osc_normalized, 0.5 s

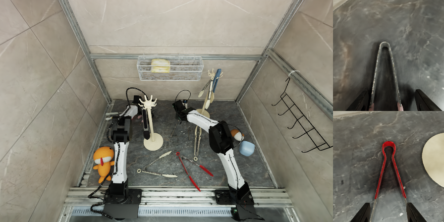R 523 -57 68, 61 -13 -78, -20 -98 1, 50. L 584 204 16, 42 -48 -78, -73 -68 3, 62. Camera -114 72 885, 64 0 -77, 1 -100 1

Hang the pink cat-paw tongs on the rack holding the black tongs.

[0.000, 0.000, 0.000, 0.000, 0.000, 0.000, -0.05, 0.001, 0.002, -0.001, -0.005, 0.000, -0.001, -0.31]
